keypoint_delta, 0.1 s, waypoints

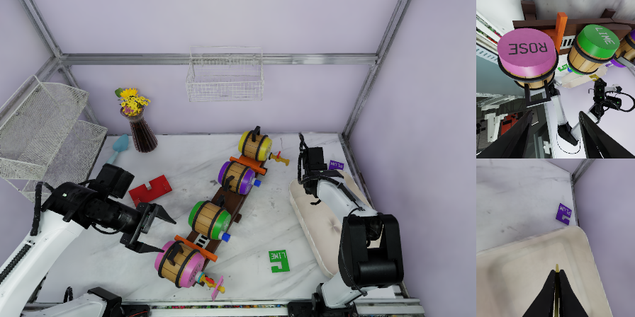R 302 755 517, 46 73 50, 87 -47 -12, 4. L -186 634 271, 69 72 -4, 31 -25 92, 67. Camera 884, 0 77 64, 100 0 0

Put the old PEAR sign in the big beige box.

R499502500503498498495503499 L495507491506499493506489482
